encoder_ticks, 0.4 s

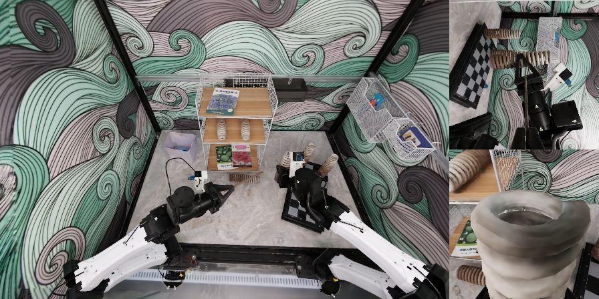R joints 38 62 48 -11 23 16, 319 -136 262, 90 21 -37, 19 -98 -9, 47. L joints -49 38 41 -13 3 -90, 181 76 314, 59 -79 -18, 11 -14 98, 3. Camera -101 60 897, 61 7 -79, 8 -100 -2
2481,2754,2592,1927,2314,2230,47,1485,2485,2512,1899,2084,1023,3

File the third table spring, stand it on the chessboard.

2465,2774,2557,2020,2409,2253,22,1491,2491,2570,1682,2079,1022,0
